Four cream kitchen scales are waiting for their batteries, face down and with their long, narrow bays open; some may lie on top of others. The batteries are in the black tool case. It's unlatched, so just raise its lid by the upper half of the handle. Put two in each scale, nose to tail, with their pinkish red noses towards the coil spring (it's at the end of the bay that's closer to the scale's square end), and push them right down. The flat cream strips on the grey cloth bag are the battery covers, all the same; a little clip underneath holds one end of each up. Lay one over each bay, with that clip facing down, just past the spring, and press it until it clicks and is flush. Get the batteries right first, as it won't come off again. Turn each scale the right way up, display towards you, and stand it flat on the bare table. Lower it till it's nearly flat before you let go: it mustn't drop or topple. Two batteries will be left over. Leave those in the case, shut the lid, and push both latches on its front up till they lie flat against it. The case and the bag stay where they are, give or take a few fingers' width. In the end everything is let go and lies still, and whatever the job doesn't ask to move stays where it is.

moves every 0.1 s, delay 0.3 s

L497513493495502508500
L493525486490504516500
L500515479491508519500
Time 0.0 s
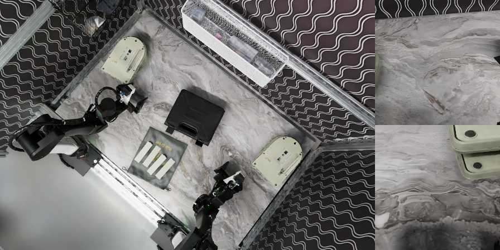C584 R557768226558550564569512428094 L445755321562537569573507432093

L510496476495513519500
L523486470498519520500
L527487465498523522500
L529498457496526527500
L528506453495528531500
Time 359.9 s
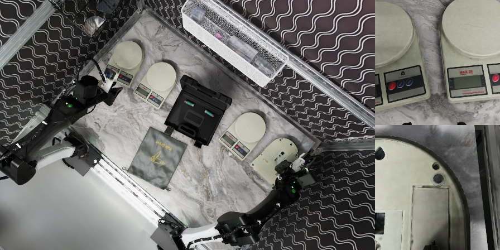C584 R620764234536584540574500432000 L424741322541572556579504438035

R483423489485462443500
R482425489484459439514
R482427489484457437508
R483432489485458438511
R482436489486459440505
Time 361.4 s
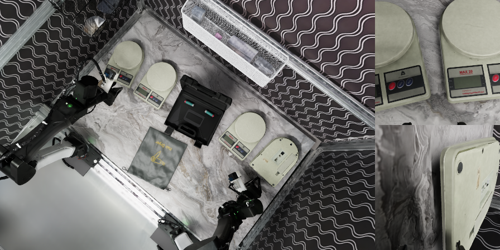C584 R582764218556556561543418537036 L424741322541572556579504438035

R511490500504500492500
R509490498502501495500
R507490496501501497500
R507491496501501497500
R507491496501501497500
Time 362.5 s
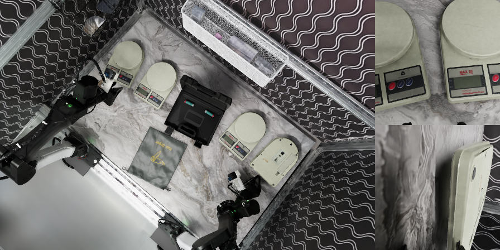C584 R583767219559547565533412533036 L424741322541572556579504438035

R505491500
R504492501
R504492502
R503492503502500497500
R503492503502499497500
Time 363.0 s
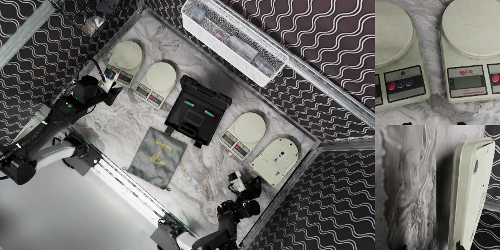C584 R584767218560548564533412534036 L424741322541572556579504438035

R503492503502499498500
R502492504502499498500
R502493503
R500496503
R500498502
R500498502
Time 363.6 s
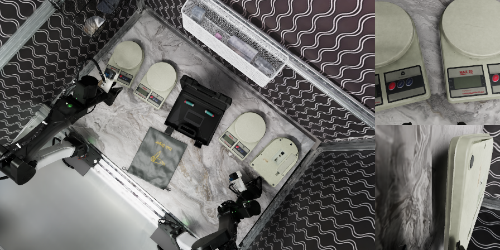C584 R585766218561547564533412534036 L424741322541572556579504438035

R499498502
R499499502
hold
hold
hold
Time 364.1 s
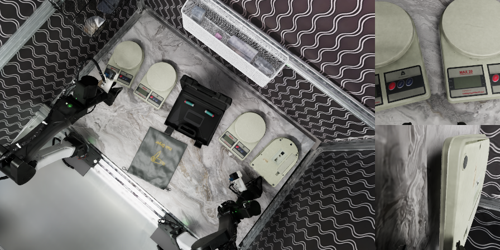C584 R585765218561546564532411533036 L424741322541572556579504438035

hold
R504500504500500499500
R509500508501501498500
R513501511
R513507512
R510513512500501501500
R509514512
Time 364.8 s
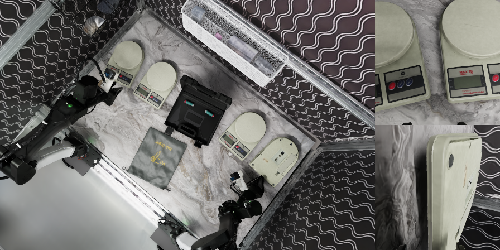C584 R587763220563543565529410531036 L424741322541572556579504438035

R509514512
R510512513499501501500
R506511509
R503510506
R501509503
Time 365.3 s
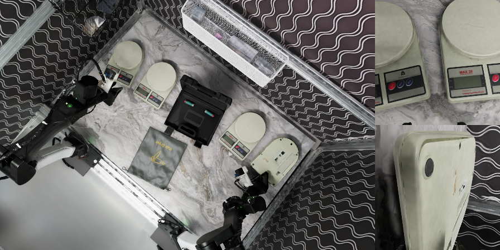C584 R592763224563540566528409529037 L424741322541572556579504438035

R500509503
R500509503499501500464
R500509502499501500464
R500506502499500500480
R499508500498500502480
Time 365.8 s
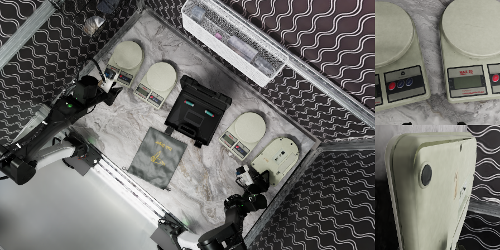C584 R593764226563541566529409529029 L424741322541572556579504438035

R498508500498500502480
R498509499498500502490
R497509498498500503490
R497509498498500503490
R497509498498500503490
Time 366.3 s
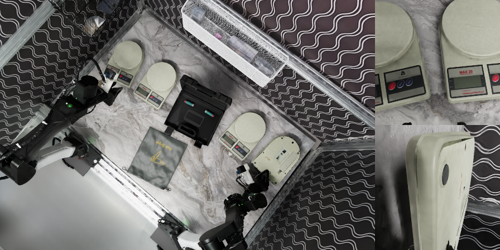C584 R594763227564538566526408528020 L424741322541572556579504438035

R497509498498500503490
R497508498498500503490
R497508498498500503490
R497508498498500503490
R497508499498500503490
R497508499498500503490
R497507499
R498506499
R498506499
R497506499
R498506499
R498506499
R498506499
R498505499
R498505499
R498505499
R498505499
R496503498498500504490
R495500498497500505490
R495488498498500505490
R496479499499500504490
R496471499
R497464499502500500490
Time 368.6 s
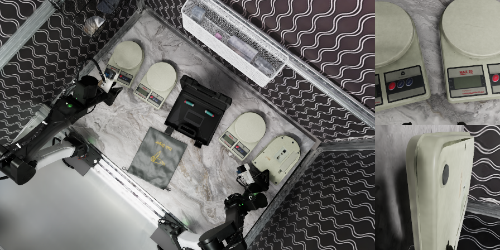C584 R594763227564540566527408529020 L424741322541572556579504438035

R497461498503500500490
R498458499504500501490
R496456497504502504490
R493455495504503507490
R489450492504505510490
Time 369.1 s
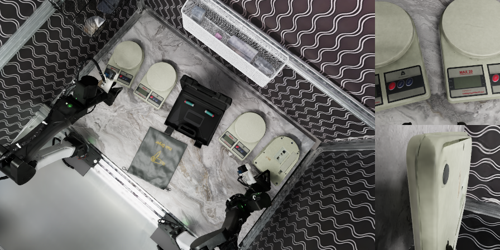C584 R593758227562546564533411532020 L424741322541572556579504438035

R486445490505507513490
R485439488506509515490
R484435487507511515490
R486433486509515517490
R488430486511518517490
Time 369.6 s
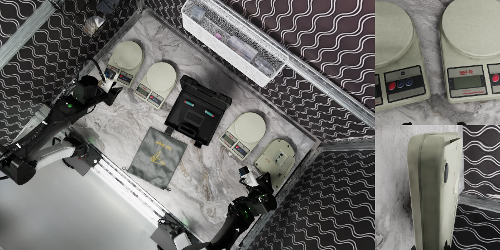C584 R589748225556557560546418534018 L424741322541572556579504438035

R490431488515525520490
R491433490517530522490
R495433495522538523490
R500433499525543524490
R511433506531548522490
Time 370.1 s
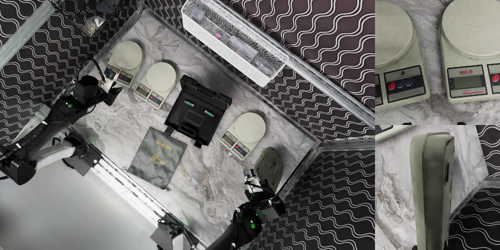C584 R582734218543577548578442522016 L424741322541572556579504438035

R522432513536551519490
R530433518541553514490
R534431522545554510490
R538431525550552506490
R541430527554550503490
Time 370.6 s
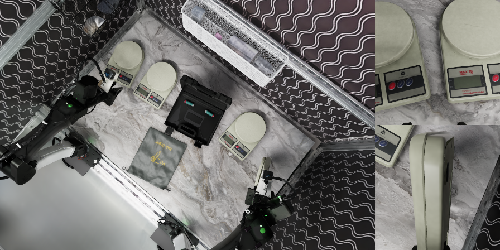C584 R575726213528589535594483469016 L424741322541572556579504438035

R543429528558546499490
R546428528562544495490
R544427524563541492490
R541425522563538490490
R539425522562533488490
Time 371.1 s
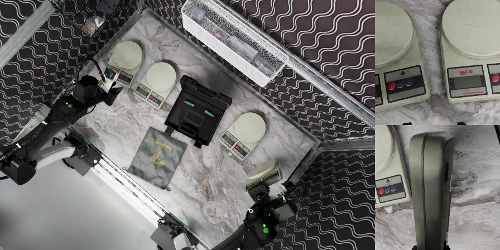C584 R576726214528586542553523418016 L424741322541572556579504438035

R538424523562530486490
R538426523560525484490
R539427522560522482490
R539433520558519482490
R539439519557517481490
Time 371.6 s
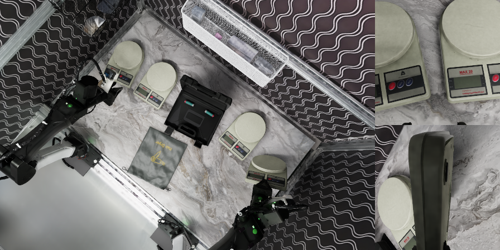C584 R578732217541571557502561421016 L424741322541572556579504438035

R536454517552516484490
R534470515549515488490
R531474514543513488490
R527477511536511489490
R522468507528507487490
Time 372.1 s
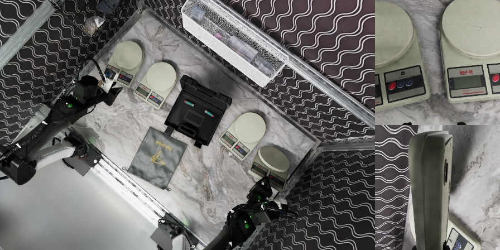C584 R580739220550558564480580444016 L424741322541572556579504438035

R518458504520504486490
R516454502516502485490
R515453501514502484490
R515453501513502483490
R515453501512501483490
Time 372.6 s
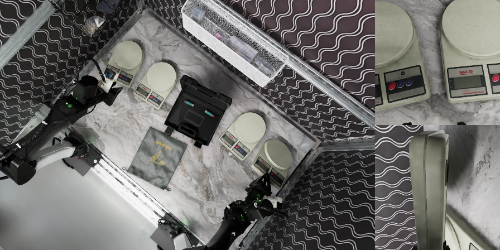C584 R584747224556544570469590468016 L424741322541572556579504438035

R515452502512501482490
R515453503511501482490
R514453504510501482490
R514453505509500481490
R513453506509500481490
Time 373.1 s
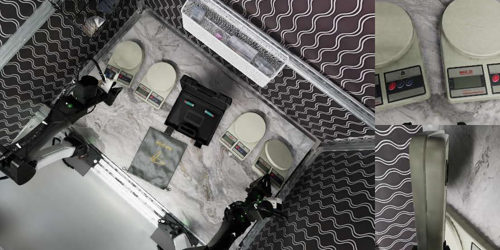C584 R584747223556544570466590472016 L424741322541572556579504438035

R513454506509500481490
R512454508509499482490
R511455508509499482490
R510458508508499483490
R510464507507499485490
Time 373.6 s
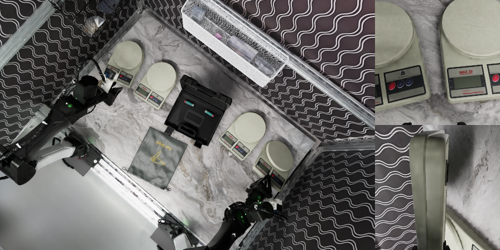C584 R585747222557543570466590473016 L424741322541572556579504438035

R508471506506499488490
R507478505505499490490
R505483504504499492490
R504487504503499494490
R502492503501499497490
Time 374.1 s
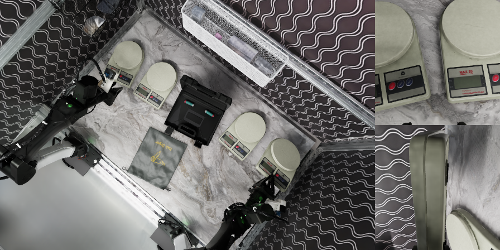C584 R587740224561534572475594477016 L424741322541572556579504438035

R501496502
hold
hold
hold
hold
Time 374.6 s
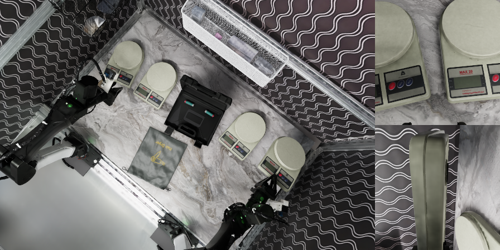C584 R588737224562528573481596480016 L424741322541572556579504438035

hold
R499504500
R499505499
R499505499
R500503499
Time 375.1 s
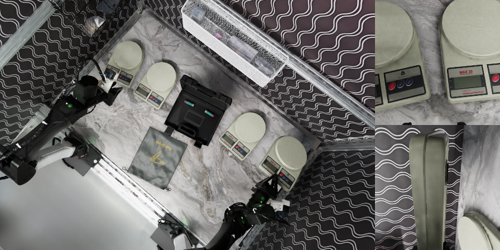C584 R588735225562527573482596480016 L424741322541572556579504438035

hold
hold
hold
hold
R503490502505501492490
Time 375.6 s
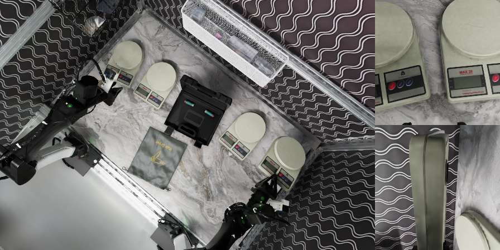C584 R588736225562529573480596479016 L424741322541572556579504438035

R507480503510501485490
R506495501511501485490
R503519498510502488490
R498543496507502494490
R495554495505501498490
R494554493504501501490
R493547493504501501490
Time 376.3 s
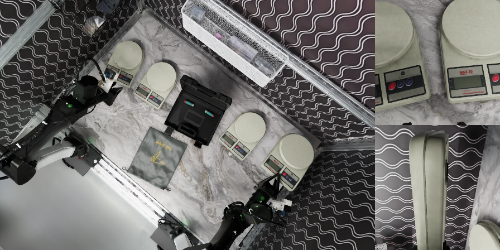C584 R590735226565513575494599487016 L424741322541572556579504438035

R494533492504501499490
R494525492504501498490
R494518492504501498490
R493515492504501498490
R492521492502501501490
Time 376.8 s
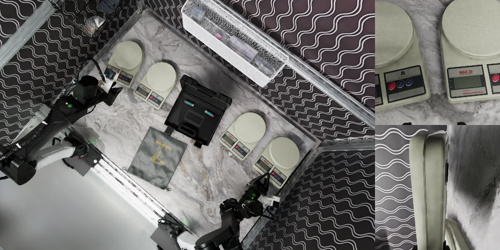C584 R588757225564517575489599487016 L424741322541572556579504438035

R490527491501502503490
R490530491499502506490
R490530491498502508490
R490532490495502512490
R489539489492502515490
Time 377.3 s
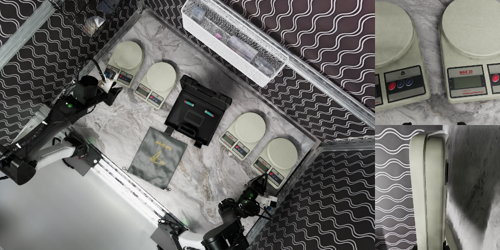C584 R588762224565514575492599489016 L424741322541572556579504438035

R488541489489502518490
R488544489486502521490
R488546489483502523514
R487551489482502524500
R487553489481503524506
R489548490482503522494
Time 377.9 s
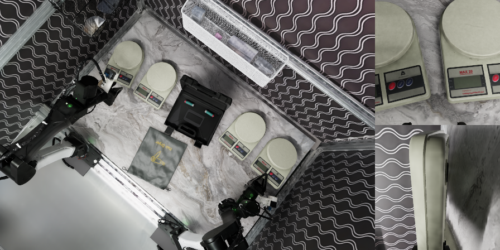C584 R588761224564516575491599487016 L424741322541572556579504438035

R493536492486503517509
R495529494488502514512
R492530494490502512507
R489532493491502512500
R487532492492502512500
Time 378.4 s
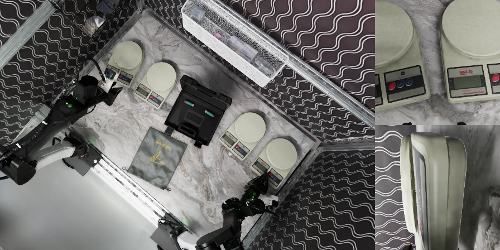C584 R589764223562532572479595476032 L424741322541572556579504438035

R487531492492502511500
R487530493493502511500
R488529493493502510500
R488527493494502510500
R489524493495501509500
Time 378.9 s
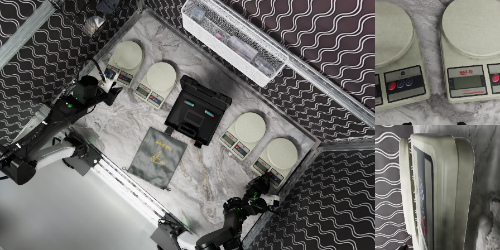C584 R590765223562534571478594474035 L424741322541572556579504438035

R490520494496501507500
R492515495497500505500
R496508498498500503500
R498503500
hold
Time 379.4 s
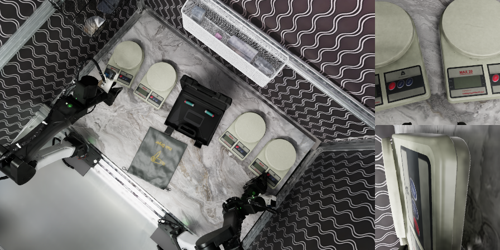C584 R587770222560542568471591469035 L424741322541572556579504438035

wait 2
R498498498
R494497495501499499500
R491498492
R490498489
R484507483498499503500
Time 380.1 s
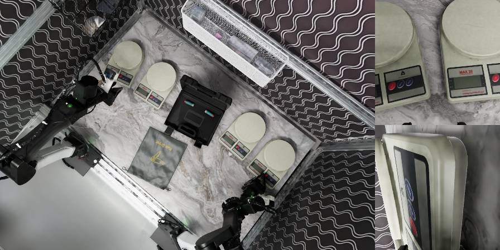C584 R586772221559545567469590468035 L424741322541572556579504438035

R477516478495499507500
R474517475490498510500
R473516474486496512500
R478504479483495510500
R482492484482494508500
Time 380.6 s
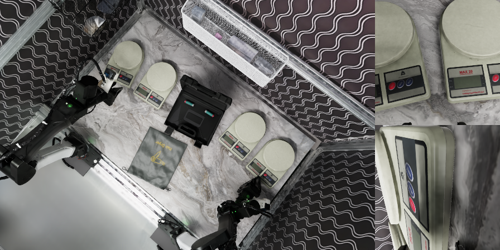C584 R580772217558546567469589466035 L424741322541572556579504438035

R487476494485494505500
R492463502489495503500
R483460518494495502500
R471463533497493504500
R459473545498491507500
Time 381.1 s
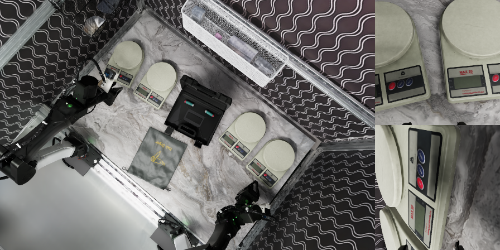C584 R576762212554556563470583452035 L424741322541572556579504438035

R457477548499492508500
R458478548499494509508
R458477548500494508508
R460475548500495508512
R461474549501495507508
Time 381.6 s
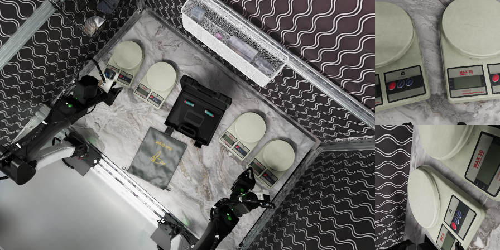C584 R563744230544554571481583448037 L424741322541572556579504438035

R461474549500495507512
R462478550499494508508
R462482551498494508512
R462484552498494508508
R468486552499494506511
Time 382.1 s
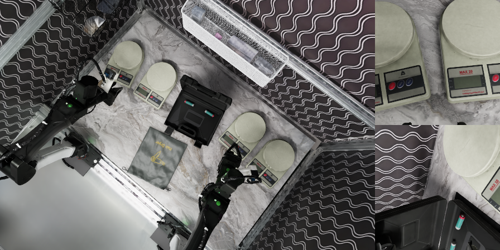C584 R544728253531551581488586451056 L424741322541572556579504438035

R474488552500495505508
R491500547498498505511
R504511543497500504507
R515521539495502504507
R518527537494503504500
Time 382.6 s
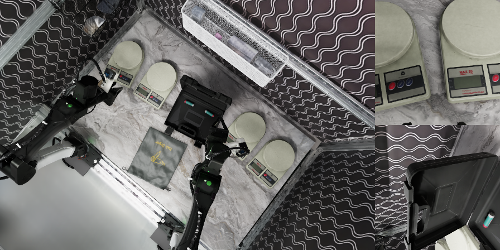C584 R529717274518547586492588454072 L424741322541572556579504438035

R519526538494503504500
R520524538495503503500
R519520534497503503500
R518519528497503503500
R514518516497503503500
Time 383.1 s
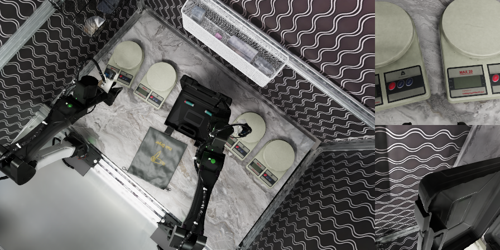C584 R531718291516548587491588453082 L424741322541572556579504438035

R511517507496503503500
R508516501496503503500
R508516501496502503500
R509515501496503503500
R508515501496503503500
